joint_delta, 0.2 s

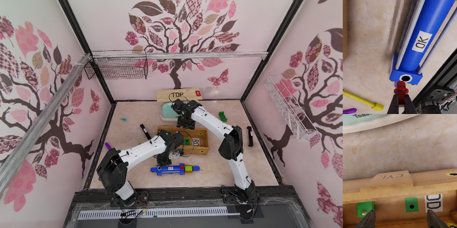R joints 41 127 126 -80 11 51, 372 -24 149, 25 -4 -97, -20 -98 -1, 62. L joints -51 92 70 -78 -4 22, 157 128 109, -4 17 -98, -96 -29 -2, 6. Camera -128 71 888, 64 -1 -77, -2 -100 -1

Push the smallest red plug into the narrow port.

R500500500500500500501 L490505478484491499494
